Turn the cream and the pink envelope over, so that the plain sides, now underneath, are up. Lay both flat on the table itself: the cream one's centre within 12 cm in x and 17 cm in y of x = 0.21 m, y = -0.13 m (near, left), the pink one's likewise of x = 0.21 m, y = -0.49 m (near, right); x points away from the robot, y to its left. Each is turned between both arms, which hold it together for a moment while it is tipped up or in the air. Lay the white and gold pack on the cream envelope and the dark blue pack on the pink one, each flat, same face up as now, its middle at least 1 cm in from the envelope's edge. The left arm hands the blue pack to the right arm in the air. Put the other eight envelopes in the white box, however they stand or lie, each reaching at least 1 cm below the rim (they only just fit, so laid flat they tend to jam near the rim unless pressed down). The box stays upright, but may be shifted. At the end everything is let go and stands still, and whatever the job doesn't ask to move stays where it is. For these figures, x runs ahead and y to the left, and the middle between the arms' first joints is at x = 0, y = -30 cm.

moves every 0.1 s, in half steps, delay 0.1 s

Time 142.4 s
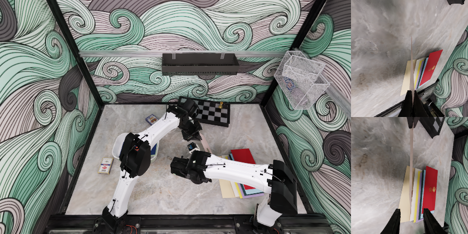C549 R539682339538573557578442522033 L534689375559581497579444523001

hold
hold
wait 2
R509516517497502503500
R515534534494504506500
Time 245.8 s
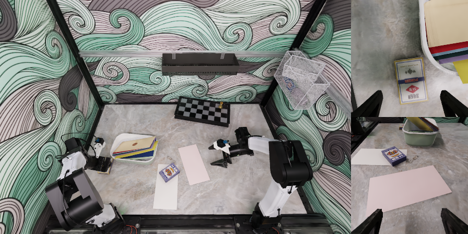C549 R546702359410544499499500600084 L408706351510591539598498481085

R508454489500498508500
R510452493500498508500
R506454494500498508500
R500458494500498508500
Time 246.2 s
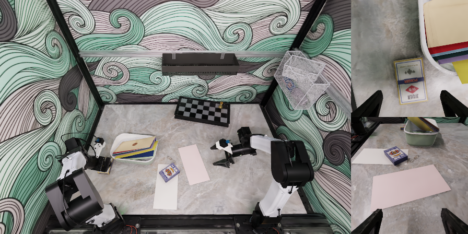C549 R548701358411545499499500600084 L408706351510591540598498481085

R496462493500498508500
R494464494499498510500
R494464494500500508500
R494464497500500508500
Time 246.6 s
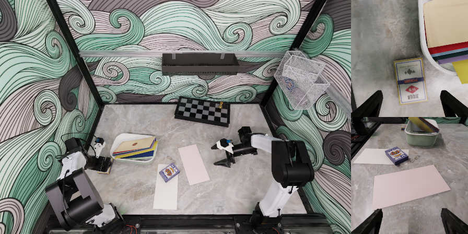C549 R549700358410544498498501600084 L408706351510591540598498481085

R494468497500500508500
R496478499500500506500
R499490499
hold
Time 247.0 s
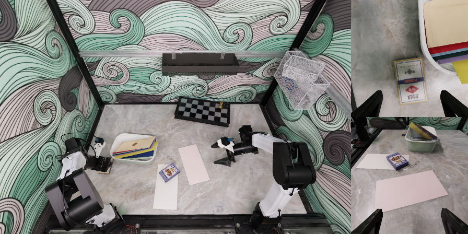C549 R548696358409541498498500600084 L408706351510591540598498481085

hold
hold
hold
R489496500503494497500 L515486479504508499500
R479492499503488494500 L532472456507516496500
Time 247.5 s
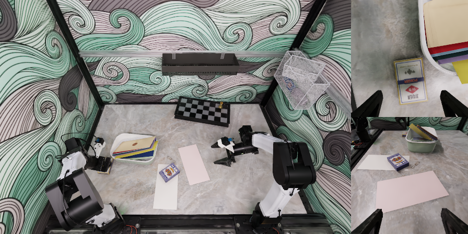C549 R548696357409541498498501600084 L408706351510591540598498480085

R475490498503486491500 L542466446510520496500
R472494492501484490500 L567480440510524493500
R472504486498484487500 L587504439505528489500
R473506488497482486500 L597518438505528486500
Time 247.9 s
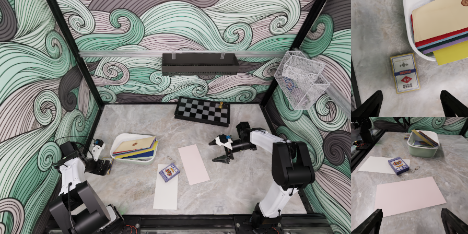C549 R544691358409541493491497600084 L414701345514587546596500472085

R472508489497482483500 L601518445507528487500
R474512489497482483500 L604514453508528489500
R474520486496482482500 L606512460510530490500
R477524486494482480500 L606516466510528487500
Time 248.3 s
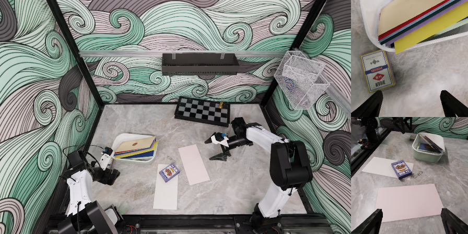C549 R539687358411545487483494598084 L428702338523584548592497460085

R476524488494482480500 L604518470507526487500
R476522488494482480500 L604520473507524487500
R476522488494482480500 L600518480507520487500
R476522488494482480500 L595518486510518487500
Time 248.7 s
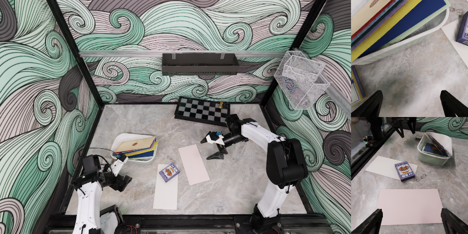C549 R534685357415549480474494596084 L444704333535581548583497445085

R477522489494482480500 L590516490510514487500
R476522488494482480500 L588516499508512489500
R477522486494482480500 L584516506510510490500
R477522486495482479500 L578514514511508491500
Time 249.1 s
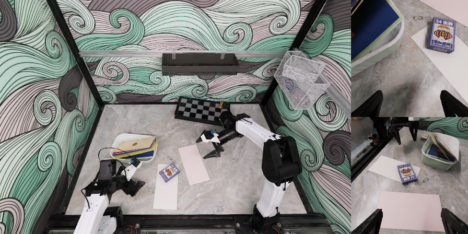C549 R529683357419552474466494594084 L460705331547575546573495432085

R479522488495482479500 L575514523513506493500
R479522488495482479500 L574510533515506493500
R481524488494482480500 L571506539517504494500
R489528489493486482500 L549502536517500494500
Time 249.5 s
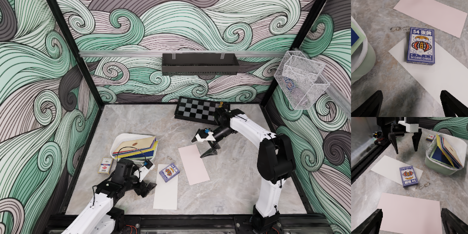C549 R525681356423556469459494591084 L472708332554573542566494425085

R491530489494488483500 L542494538518498493500
R494532489494490483500 L537494533518500493500
R493530490496490485500 L537496528517502494500
R491530492496490485500 L534496522515502496500
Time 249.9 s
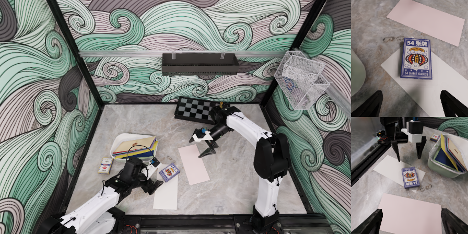C549 R523680355426558465455495589084 L481709335557571541563494423085

R494530494496490485500 L527494521514502497500
R496532493496492485500 L521494518514500497500
R497532494494492486500 L519496518511500497500
R497532492494492486500 L520492517511500497500
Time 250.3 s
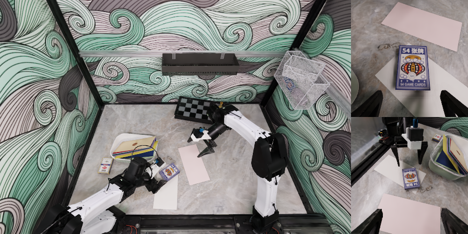C549 R521679355428559464452496588084 L484710337559569542561496421085

R496532496496492487500 L519494515511502497500
R497532494496492487500 L520490514511502497500
R498532493496494487500 L516488515511500497500
R500534494496494487500 L512488514511500497500
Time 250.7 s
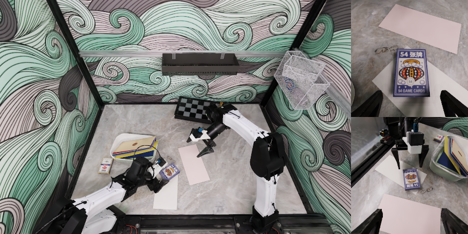C549 R521679355429560463451496587084 L486711337560568541560496420085

R501534496496496487500 L507486513510498498500
R501534496496496487500 L506486511510498498500
R501534496496496487500 L504488510508498500500
R500530497496496490500 L504488510508498500500
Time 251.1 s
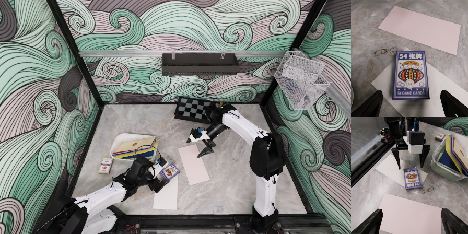C549 R521681355431561461450498586084 L487711338560568542559497420085

R501518499498498493500 L504488510507498498500
R503506500 L503490508506498497500
L503492506
L501496501
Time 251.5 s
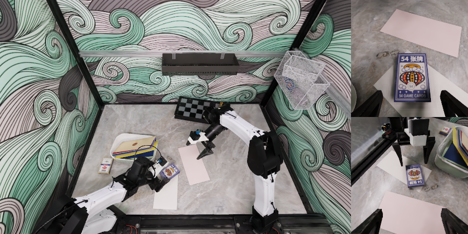C549 R521684354434563460449501586084 L487709339560566544560499420085

R500496500
R500496500
R499496499
R499496499 L497504497
